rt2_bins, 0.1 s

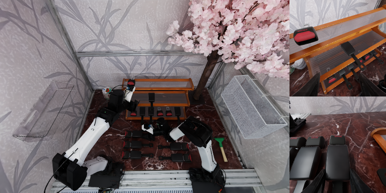R 233 102 30, -4 93 -36, 100 3 -4, 46. L 352 157 291, 79 -39 -48, -45 -89 -1, 70. Camera -125 51 905, 63 5 -77, 6 -100 -1

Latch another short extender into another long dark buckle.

0 128 128 126 127 129 128 255 140 133 137 128 126 147 61
